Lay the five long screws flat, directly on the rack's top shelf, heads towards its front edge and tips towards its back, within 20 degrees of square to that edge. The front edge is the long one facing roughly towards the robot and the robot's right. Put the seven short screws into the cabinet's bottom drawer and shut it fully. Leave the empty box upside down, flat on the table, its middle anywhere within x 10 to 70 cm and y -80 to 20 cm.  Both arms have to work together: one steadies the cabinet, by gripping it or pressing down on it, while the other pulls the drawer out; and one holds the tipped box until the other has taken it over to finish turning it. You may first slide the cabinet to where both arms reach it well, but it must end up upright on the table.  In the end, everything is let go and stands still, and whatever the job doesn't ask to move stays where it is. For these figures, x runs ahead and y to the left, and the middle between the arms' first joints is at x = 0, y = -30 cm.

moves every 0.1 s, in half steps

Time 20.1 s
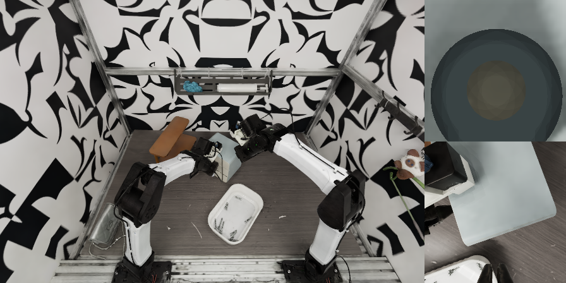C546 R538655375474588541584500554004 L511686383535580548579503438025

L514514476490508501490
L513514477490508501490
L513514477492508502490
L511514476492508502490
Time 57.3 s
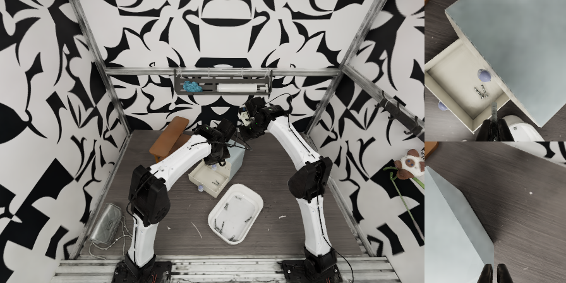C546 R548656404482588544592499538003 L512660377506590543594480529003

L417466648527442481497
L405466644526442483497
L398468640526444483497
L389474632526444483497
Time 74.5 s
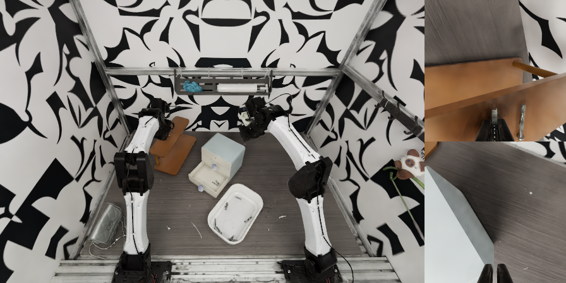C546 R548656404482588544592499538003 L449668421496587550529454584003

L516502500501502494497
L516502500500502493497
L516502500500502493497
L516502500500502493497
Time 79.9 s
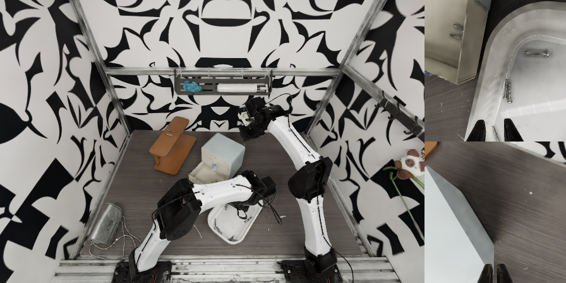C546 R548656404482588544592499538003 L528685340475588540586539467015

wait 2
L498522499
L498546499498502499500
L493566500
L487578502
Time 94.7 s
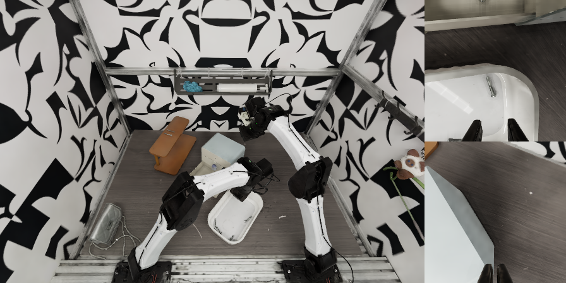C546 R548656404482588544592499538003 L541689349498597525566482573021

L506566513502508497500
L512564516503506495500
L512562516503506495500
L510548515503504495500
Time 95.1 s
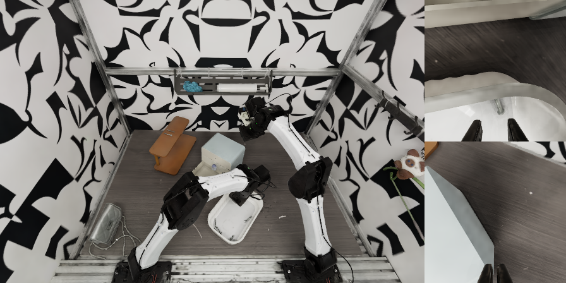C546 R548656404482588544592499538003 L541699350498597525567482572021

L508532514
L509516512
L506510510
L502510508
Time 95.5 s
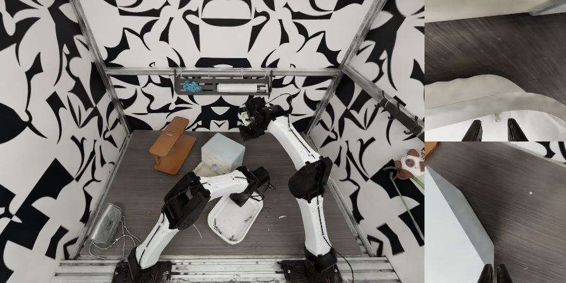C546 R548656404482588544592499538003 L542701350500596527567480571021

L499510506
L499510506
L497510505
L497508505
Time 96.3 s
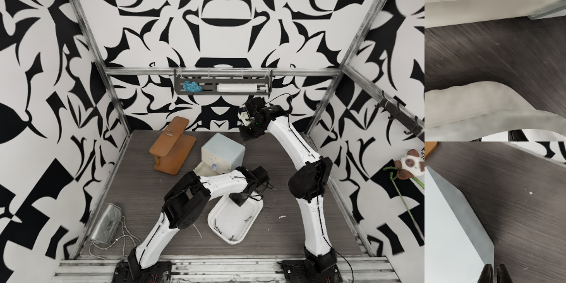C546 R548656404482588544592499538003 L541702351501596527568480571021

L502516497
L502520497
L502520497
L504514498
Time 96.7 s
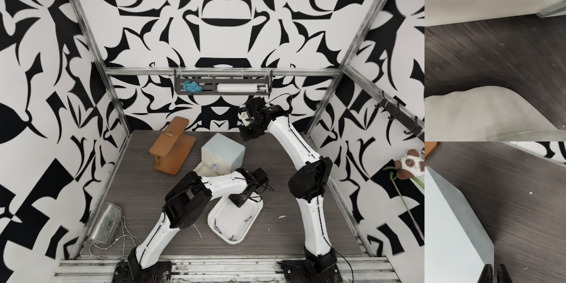C546 R548656404482588544592499538003 L541704351500596527568480571021

L504510498
L502510497
L502510497
L502510497
L502510497
L502510497
L502510497
L502510497
L502510497
L502510497495500501486
L502512497494500503486
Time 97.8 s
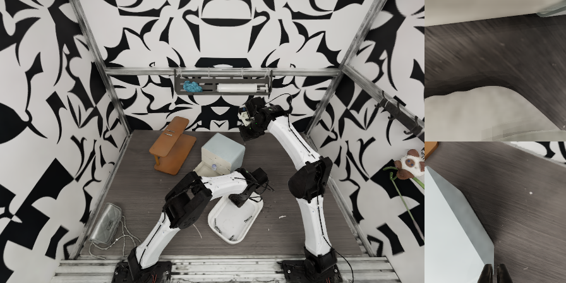C546 R548656404482588544592499538003 L541705351500596526568481571010

L504510498489500507493
L503508499484500512500
L501510498482500515500
L494512494481500517500
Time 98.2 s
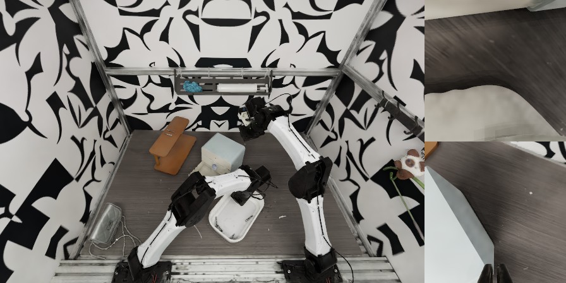C546 R548656404482588544592499538003 L543705353496597522569486571006

L488514489483500513500
L486514488487498511500
L486514488489498507500
L486514488492498507500
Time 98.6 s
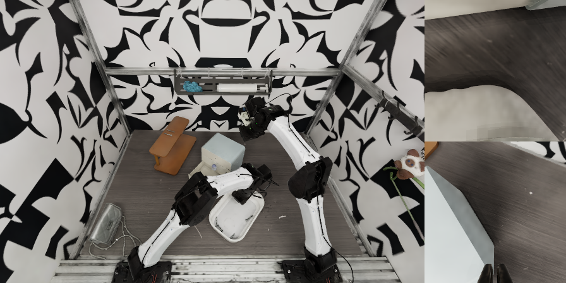C546 R548656404482588544592499538003 L543705353494598520569490571006

L486514488492498507500
L486514488492498507500
L486514488492498507500
L488514489492500507500
L486514488492500507500
L486514488492500507500
L486514488492500507494
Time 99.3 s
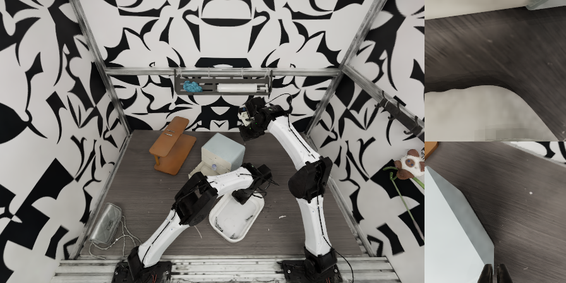C546 R548656404482588544592499538003 L543705353494598519569490572005

L486514488492500507494
L490514490494498506500
L490514490494498506500
L490506490494498506500
L490498490494498506497
L490472490494498506497
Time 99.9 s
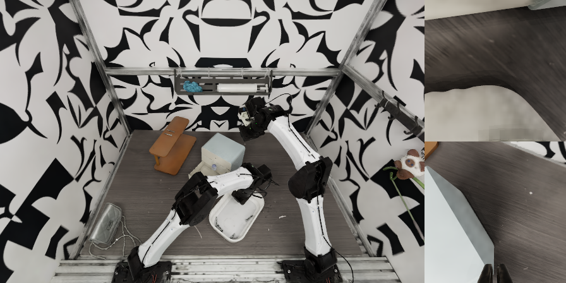C546 R548656404482588544592499538003 L543705352493598518569491572003

L490446490494498506497
L489412491495498504497
L494384494
L491388495
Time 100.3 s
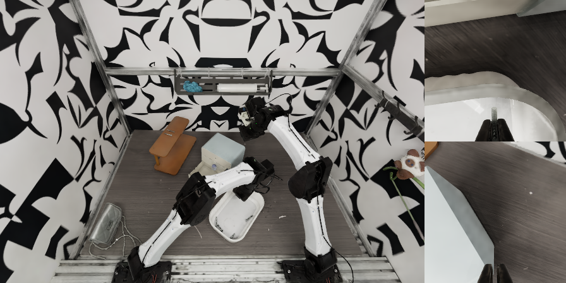C546 R548656404482588544592499538003 L544695352493598517569493572003

L486404492
L479442488497500505497
L481466489497500505497
L484482491
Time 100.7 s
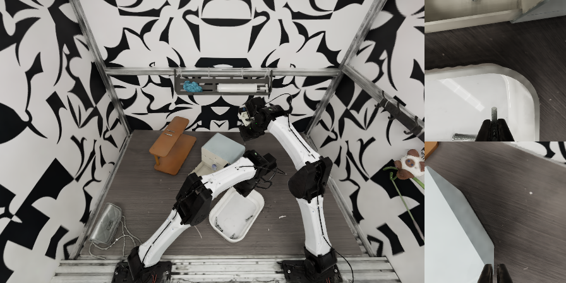C546 R548656404482588544592499538003 L543688352492598516569494572003

L490482494
L492482498
L494482499
L494482499
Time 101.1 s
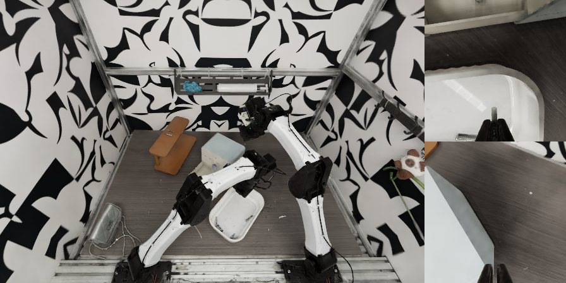C546 R548656404482588544592499538003 L542688351490598515569496572003

L497482501
L499482502
L501482503
L503482502
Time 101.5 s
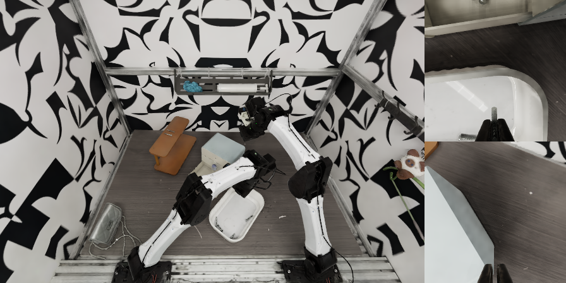C546 R548656404482588544592499538003 L541688351489598515569497572003

L505482503
L503484502
L503484502
L503488502
L502496501
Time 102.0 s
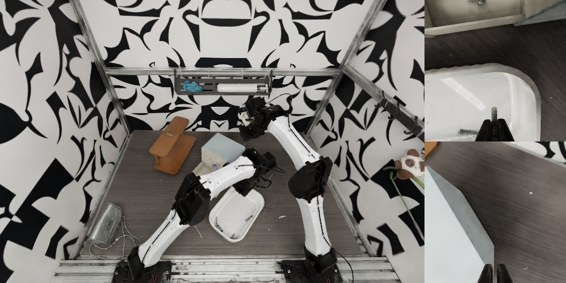C546 R548656404482588544592499538003 L542685351491598516569494572003

hold
L500504500
L500504500
L500504500
L500504500
L500504500
L500504500
L500504500
L500504500
L474484522504496498497
L450466543507492492497
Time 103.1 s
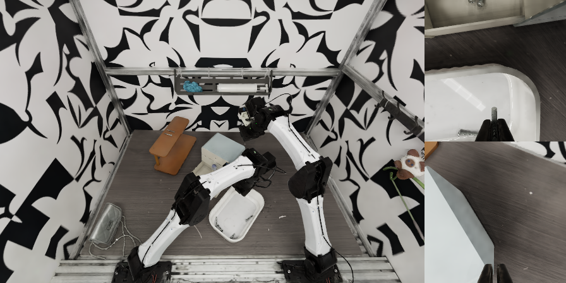C546 R548656404482588544592499538003 L540685352491598516569495572003

L411460566507488492497
L391458585509486492497
L380478583508488493497
L382504573505490496497
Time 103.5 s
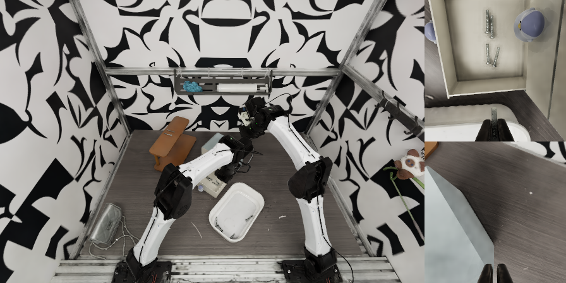C546 R548656404482588544592499538003 L520679364492598517560491579003

L405530553503494499497
L427544543
L467560529
L497568521505504496497
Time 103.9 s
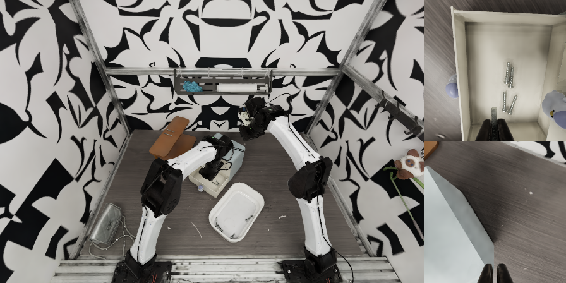C546 R548656404482588544592499538003 L506687369489598516557494582003

L519566520507504492497
L523568520506504494497
L519566515503504495497
L516566512
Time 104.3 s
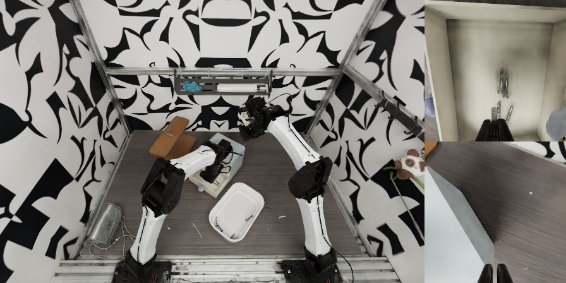C546 R548656404482588544592499538003 L507694371492598520557489581003

L512556507498502499514
L510546503497502501512
L507536500497502501509
L505532496
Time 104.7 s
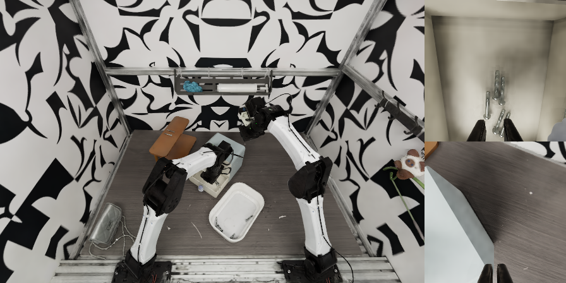C546 R548656404482588544592499538003 L508696373492597521557487581014

L502520492495502501500
L501506491495502501500
L499484490495502501500
L498462487495502501500
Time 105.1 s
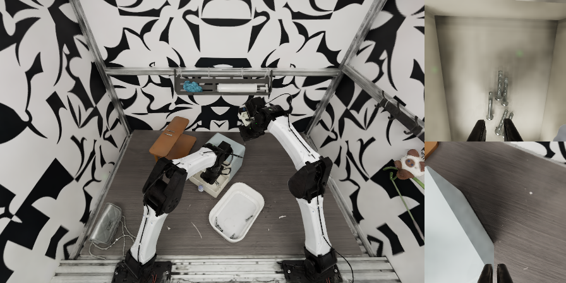C546 R548656404482588544592499538003 L508696372492598520557489581014

L498436487
L498416487
L505408475495530501500
L514404464490558506500
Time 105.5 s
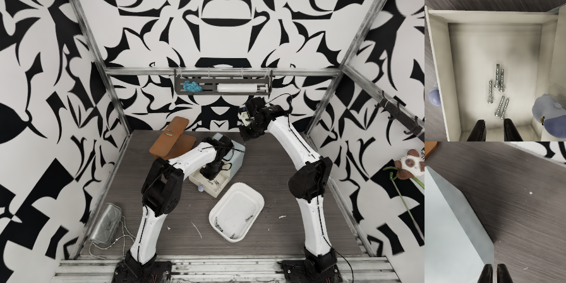C546 R548656404482588544592499538003 L508686371491598519561490578014

L523418448484590507500
L528432435479612509500
L525450424479624509500
L525454424480630507500
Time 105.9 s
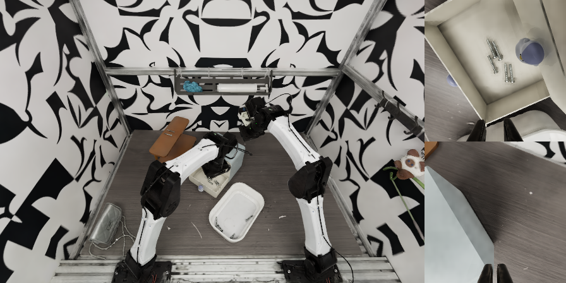C546 R548656404482588544592499538003 L512678364495599514592499539014

L524458426483632502500
L524462426484634500500
L523468428485634498500
L521476427485636498500
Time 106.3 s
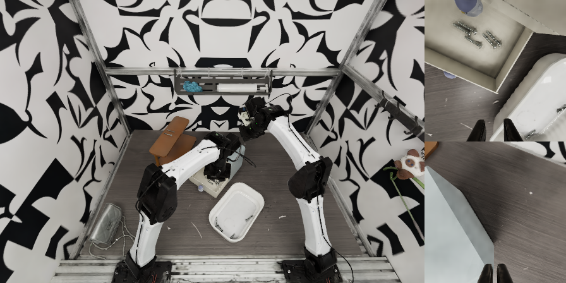C546 R548656404482588544592499538003 L515673354500600508597502477014

L521482424484636495500
L519484423485636494500
L518486425485636489500
L518486425486636488500
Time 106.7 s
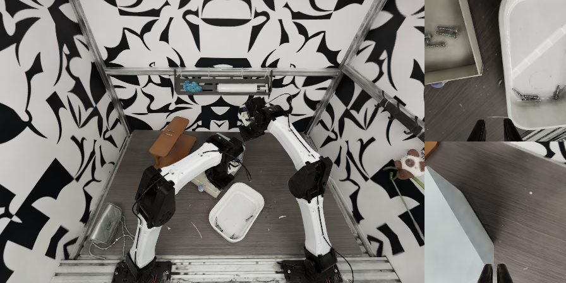C546 R548656404482588544592499538003 L517673345502600500564498423014

L518488425487636483500
L518492425487634483500
L516496424486634480500
L516498424485634478500
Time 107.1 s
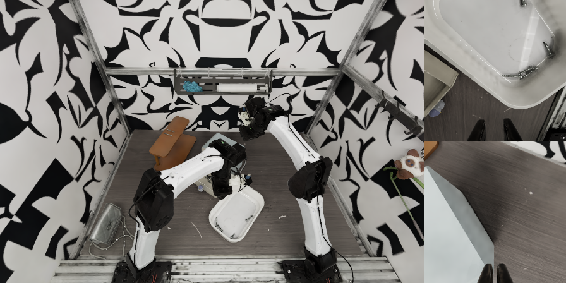C546 R548656404482588544592499538003 L518673336503600492513492401014

L513506422483634474500
L513510422481634473500
L511524421477630473500
L512534424474626473500
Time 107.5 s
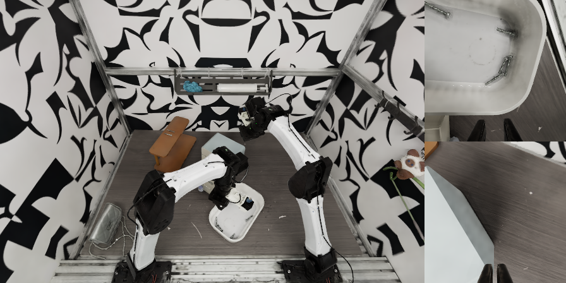C546 R548656404482588544592499538003 L518677326501598480445484418014

L506548434472600481500
L506560446472578488500
L508552463476548493500
L508536474482528494500
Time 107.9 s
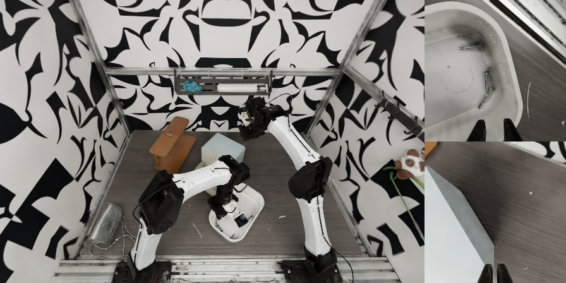C546 R548656404482588544592499538003 L517684320495596472419480445014

L509514480488514493500
L508506482490506494500
L508504482489504496500
L507504481489502496500
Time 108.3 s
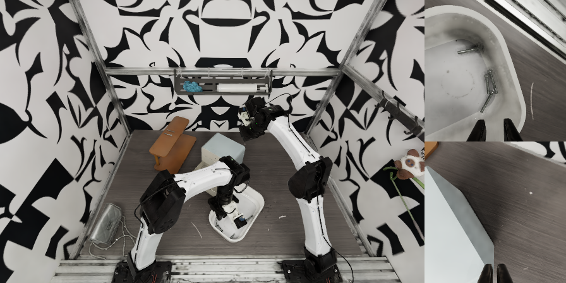C546 R548656404482588544592499538003 L518685320496595470416481449014

L506504482490502497500
L504504486491500499500
L502504492
L499502497
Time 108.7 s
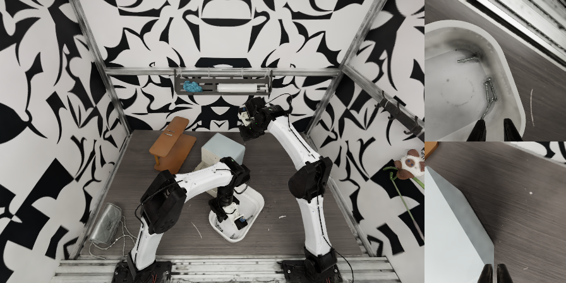C546 R548656404482588544592499538003 L519685318497594467416480450014

L498502499
hold
hold
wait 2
L497522505513496498500
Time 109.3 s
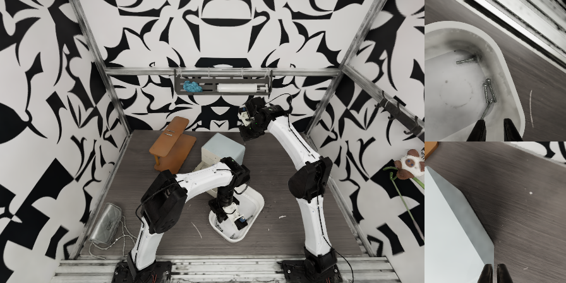C546 R548656404482588544592499538003 L519686317497594466416479450014

L495546509525494496500
L495562513529494494500
L507556525535494488500
L519546534532494484500
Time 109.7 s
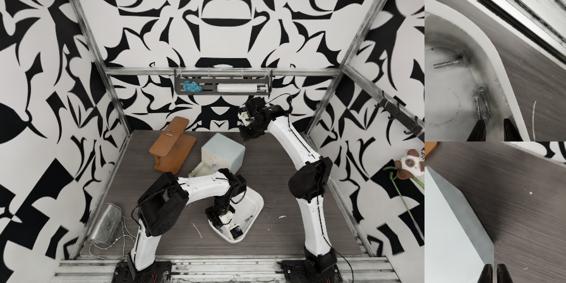C546 R548656404482588544592499538003 L515697315495595471417480448014

L520544533526494487500
L522528529520496489500
L520518525518496489500
L514510520514498492500
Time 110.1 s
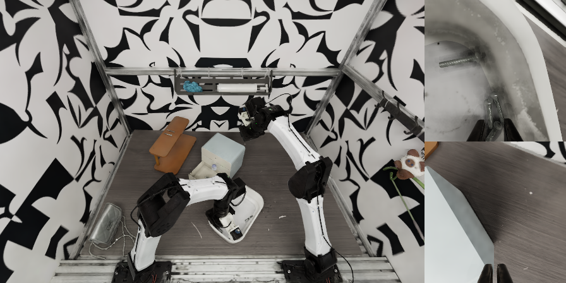C546 R548656404482588544592499538003 L516702317499597476417486447014

L509506517512498495500
L507500516511498497500
L506500513508498498500
L505498512508498498500
